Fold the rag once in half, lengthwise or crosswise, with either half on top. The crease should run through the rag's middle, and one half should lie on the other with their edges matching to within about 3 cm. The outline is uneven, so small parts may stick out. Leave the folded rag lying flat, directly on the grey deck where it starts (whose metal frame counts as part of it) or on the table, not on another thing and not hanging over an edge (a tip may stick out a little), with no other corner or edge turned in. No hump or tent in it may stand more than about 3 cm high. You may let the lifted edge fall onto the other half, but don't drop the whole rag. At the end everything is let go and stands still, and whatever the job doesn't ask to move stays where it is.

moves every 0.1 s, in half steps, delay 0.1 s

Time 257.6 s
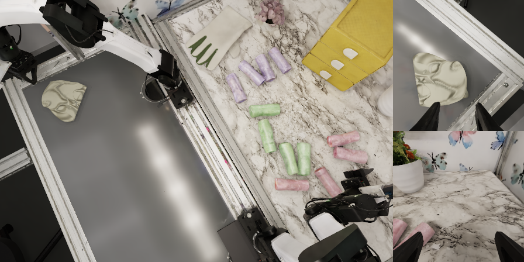C577 R637697257589526537538500408086 L369691336496594467407509536042

hold
hold
hold
hold
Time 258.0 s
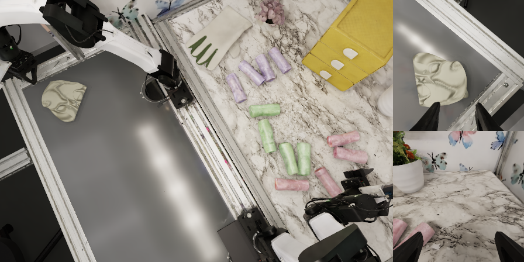C577 R637697257589526537538500408086 L369691336496594467407509536042

done
